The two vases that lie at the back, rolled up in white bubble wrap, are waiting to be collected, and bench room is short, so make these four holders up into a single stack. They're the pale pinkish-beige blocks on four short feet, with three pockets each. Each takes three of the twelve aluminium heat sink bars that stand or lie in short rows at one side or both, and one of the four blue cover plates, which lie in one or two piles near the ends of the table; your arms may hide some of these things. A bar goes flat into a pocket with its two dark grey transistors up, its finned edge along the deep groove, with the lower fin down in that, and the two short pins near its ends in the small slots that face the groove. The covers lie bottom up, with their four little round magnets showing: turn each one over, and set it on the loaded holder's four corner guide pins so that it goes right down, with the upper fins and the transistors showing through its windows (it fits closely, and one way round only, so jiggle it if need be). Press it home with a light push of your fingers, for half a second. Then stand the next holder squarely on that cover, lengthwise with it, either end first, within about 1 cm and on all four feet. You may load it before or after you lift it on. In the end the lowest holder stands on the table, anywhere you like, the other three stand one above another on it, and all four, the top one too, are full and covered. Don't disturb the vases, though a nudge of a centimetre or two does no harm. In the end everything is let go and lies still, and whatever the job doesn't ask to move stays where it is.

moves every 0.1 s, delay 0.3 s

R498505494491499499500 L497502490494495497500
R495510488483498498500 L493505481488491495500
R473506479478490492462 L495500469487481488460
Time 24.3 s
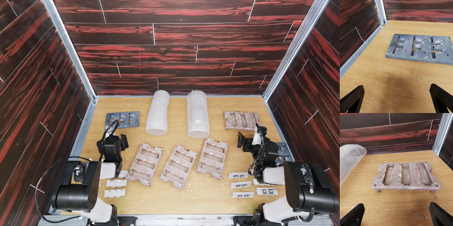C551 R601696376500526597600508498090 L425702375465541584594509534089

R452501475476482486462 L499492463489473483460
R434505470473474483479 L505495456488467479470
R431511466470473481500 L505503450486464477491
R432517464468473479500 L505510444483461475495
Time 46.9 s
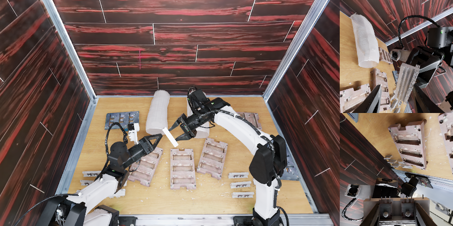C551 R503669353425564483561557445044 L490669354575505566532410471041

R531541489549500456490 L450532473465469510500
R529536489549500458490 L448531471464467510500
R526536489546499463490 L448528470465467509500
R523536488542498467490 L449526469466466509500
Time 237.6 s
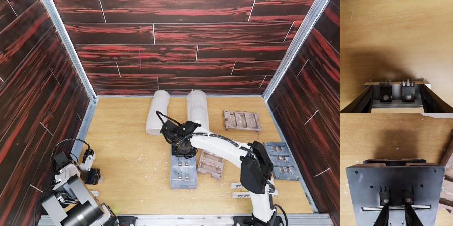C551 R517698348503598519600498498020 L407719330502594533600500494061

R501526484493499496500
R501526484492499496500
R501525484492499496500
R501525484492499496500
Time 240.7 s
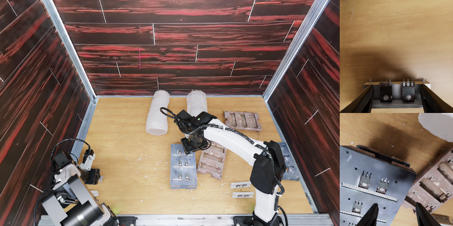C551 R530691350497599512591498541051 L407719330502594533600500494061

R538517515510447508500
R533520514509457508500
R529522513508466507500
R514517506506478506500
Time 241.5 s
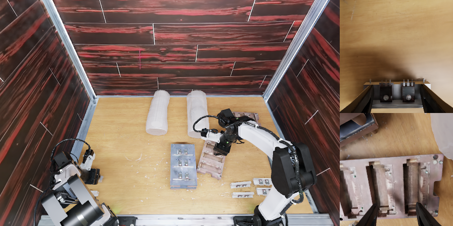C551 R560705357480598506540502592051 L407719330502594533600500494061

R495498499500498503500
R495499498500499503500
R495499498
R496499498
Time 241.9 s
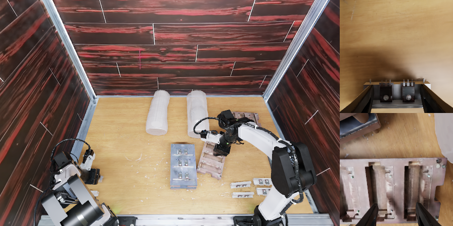C551 R560707358479597507536501593051 L407719330502594533600500494061

R497498498
R498498499
R499498499
hold
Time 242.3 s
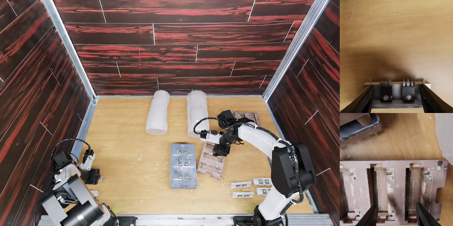C551 R559707357477597507536502593051 L407719330502594533600500494061

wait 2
R499504500
R499509501
R499511502
R499511503
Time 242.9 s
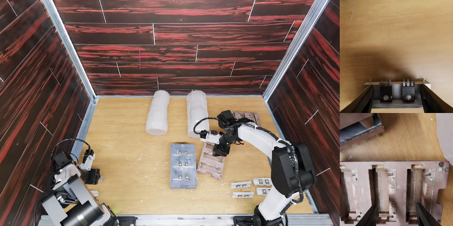C551 R558707357476597506536503593051 L407719330502594533600500494061

R499512504
R500513503
R500513502
R500513502
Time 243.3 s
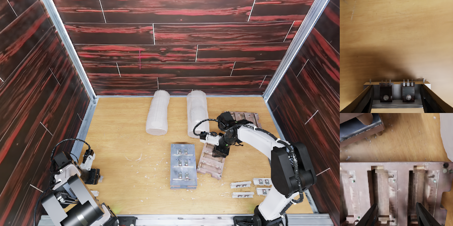C551 R558709357476597507535502594051 L407719330502594533600500494061

R500513502
R500510502
R500508502
R500506502
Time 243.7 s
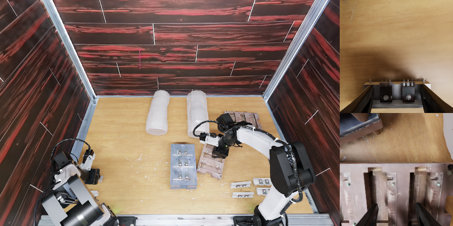C551 R558711357476597507535502594051 L407719330502594533600500494061

R500506501
R501506501
R501506500
R501505500
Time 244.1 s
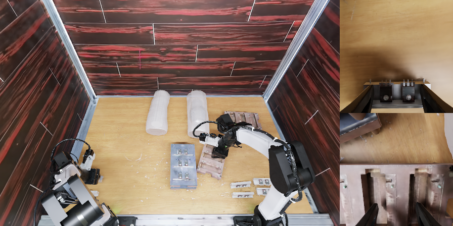C551 R558712357475597508535501594051 L407719330502594533600500494061

R501502500
hold
hold
hold
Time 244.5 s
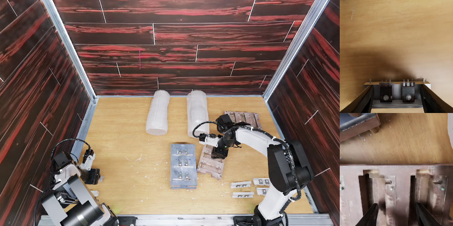C551 R558714357476597507535502594051 L407719330502594533600500494061

R501500500500500499460
R501500500500500499460
R501500500500500499467
R501500500500500500473
R501500500500500500473
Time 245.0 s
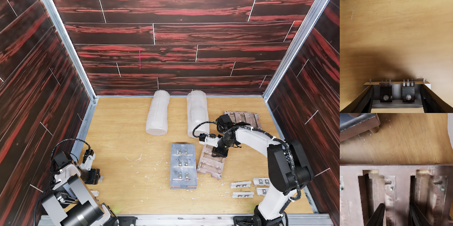C551 R558714357476597507535502594031 L407719330502594533600500494061

R501500500500500500473
R509491487497499499490
R518482474495499498490
R523468464493499498490
R527455454491500498490
R511431466495499499490
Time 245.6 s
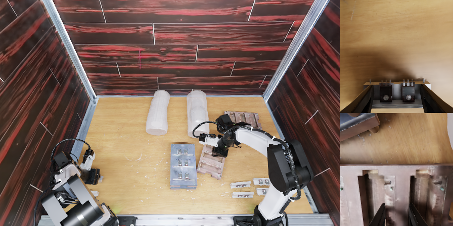C551 R558714357476597507535502594028 L407719330502594533600500494061

R495414479499497500490
R467409495505493503490
R446412500509490505490
R427440490506486505490
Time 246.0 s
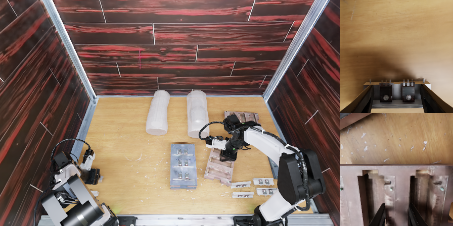C551 R565703347480598498536510593028 L407719330502594533600500494061

R419466483502484503490
R419489482499484502490
R423495487500485502490
R444494495503491504490
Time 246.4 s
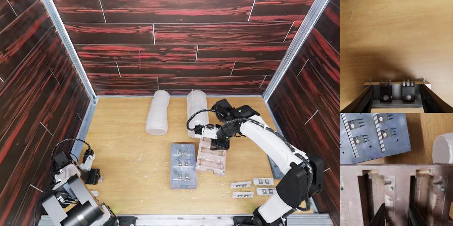C551 R546680348476597505520500598028 L407719330502594533600500494061

R461492500505495505490
R483493501504499505490
R493493504503501504490
R495491506504502504490
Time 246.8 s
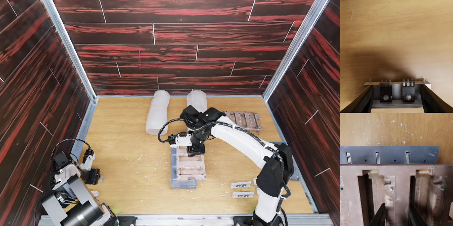C551 R522684342478597496500505600028 L407719330502594533600500494061

R496491504503502504490
R496491504503502504490
R497491504503502504490
R496490504503502504490
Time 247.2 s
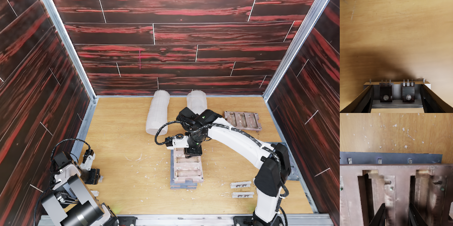C551 R520685342478598496499504600028 L407719330502594533600500494061

R496489504503502504490
R496489503502501504490
R497489503502501504490
R497489502502500503490
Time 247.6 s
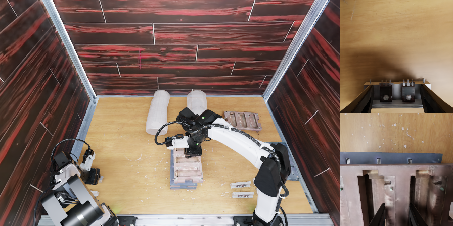C551 R520686342478598497500504600028 L407719330502594533600500494061

R497490501502500503490
R497490501502500503490
R498491500502500503490
R499492500
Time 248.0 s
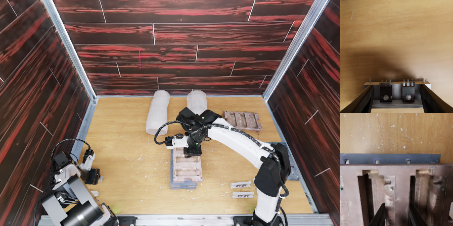C551 R520685342478597497501503600028 L407719330502594533600500494061

R499494500
R499498500
hold
R499502499
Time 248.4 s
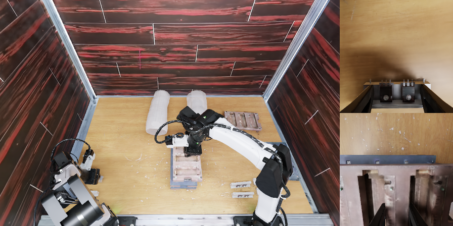C551 R520683343476597499501501600028 L407719330502594533600500494061

R499502499
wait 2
R500502500
R499505500
R498508500
R496512500
R495516500
R497517499
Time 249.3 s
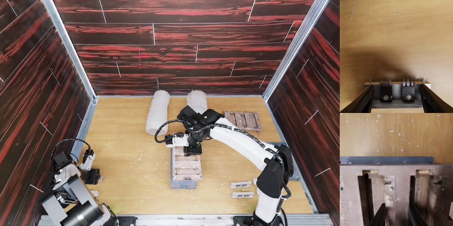C551 R519682343474597500501500600028 L407719330502594533600500494061

R497517498498500498490
R497517498498499498490
R497516497498499497490
R498515497497499497490
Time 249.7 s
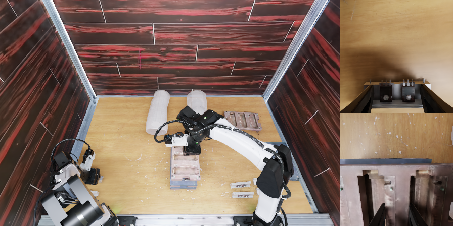C551 R518684344473596501502499600028 L407719330502594533600500494061

R499515497497499497490
R500515498497500497490
R500518498497500497490
R500521498497500497490
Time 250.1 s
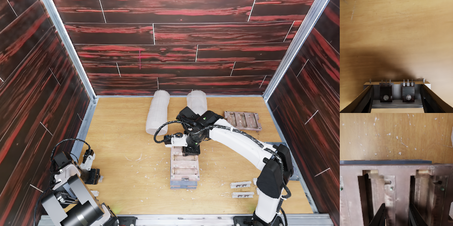C551 R518684344472596501501499600028 L407719330502594533600500494061

R500519498497500497490
R499518498498500497490
R499517499
R499517498498499498490
R500515498498499497490
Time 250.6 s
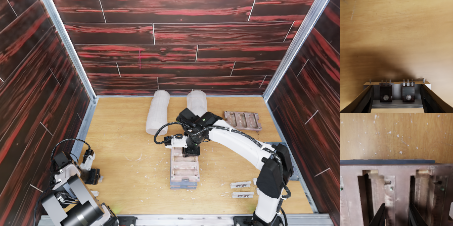C551 R518686344473596501501500600028 L407719330502594533600500494061

R500512499498499498490
R500511499
R500511499498499498490
R500511498498499497490
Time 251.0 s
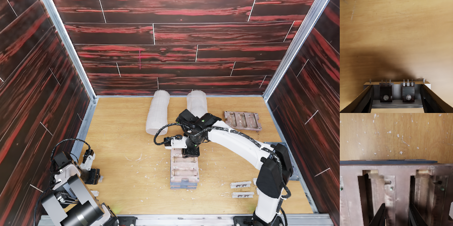C551 R518688343473596501501500600028 L407719330502594533600500494061

R501510498498500497490
R501508498
R501504498
R501503499
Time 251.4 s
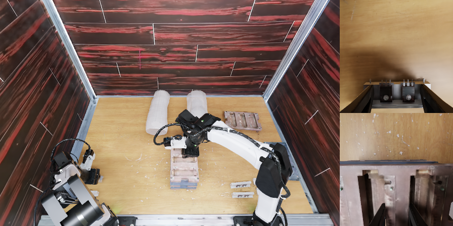C551 R517689344473596500501500600028 L407719330502594533600500494061

R501503499
R501503499
R501503499
R501503499
R501503499
R502502499
R502502499
R502502499
R502502499
